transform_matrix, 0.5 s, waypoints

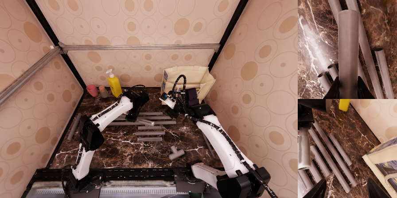R 325 -186 258, 59 44 -67, 76 -59 28, 66. L 328 36 132, 12 18 -98, 93 -37 5, 26. Camera -55 -51 795, 64 -4 -77, -6 -100 1
right matrix: 0.275 0.758 0.592 0.325 0.677 -0.590 0.440 -0.186 0.683 0.280 -0.675 0.258; gripper: 0.066
left matrix: 0.355 0.927 0.124 0.328 0.911 -0.373 0.175 0.036 0.209 0.050 -0.977 0.132; gripper: 0.026

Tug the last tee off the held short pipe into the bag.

right matrix: 0.072 0.873 0.482 0.245 0.845 -0.310 0.435 -0.122 0.529 0.376 -0.761 0.183
left matrix: 0.355 0.927 0.123 0.328 0.911 -0.373 0.176 0.036 0.209 0.050 -0.977 0.132; gripper: 0.000
